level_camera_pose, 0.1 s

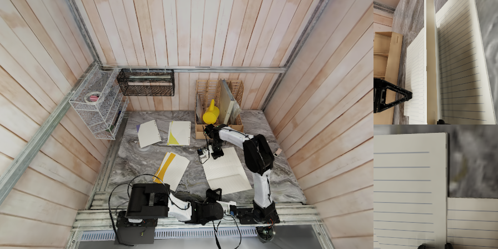R 185 867 445, 1 99 -13, -16 13 98, 17. L 179 817 225, 60 39 69, 6 84 -53, 5. Camera 884, 1 77 63, 100 -1 0
R546717361501599487484513598017 L545704306560539569506584447005

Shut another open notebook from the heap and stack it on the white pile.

R547701356496599490512511599016 L545704305563539567508583445000
